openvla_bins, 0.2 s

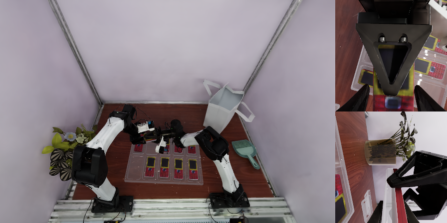R -123 155 856, -98 15 -16, 1 -69 -73, 21. L -143 152 846, 43 51 74, 23 73 -64, 66. Camera 903, 3 -65 -76

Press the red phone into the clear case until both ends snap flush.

128 128 128 128 128 128 0 128 126 126 128 128 128 179
